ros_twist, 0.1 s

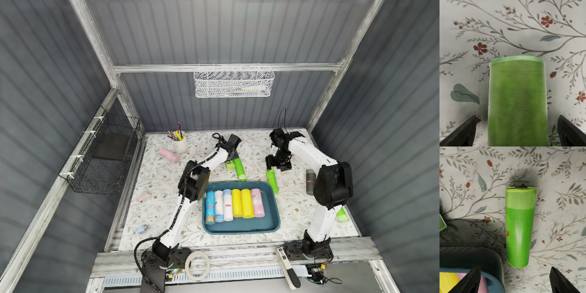R 355 -224 117, 2 2 -100, -4 -100 -2, 71. L 516 10 28, 52 -4 -86, 22 -96 17, 77. Camera -124 90 908, 63 -4 -77, -6 -100 0

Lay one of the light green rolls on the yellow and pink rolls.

right_twist: {linear: {x: 0.000, y: 0.000, z: 0.000}, angular: {x: 0.00, y: -0.01, z: -0.02}}
right_gripper: {position: 0.072}
left_twist: {linear: {x: 0.000, y: 0.000, z: 0.000}, angular: {x: 0.00, y: 0.00, z: 0.00}}
left_gripper: {position: 0.078}
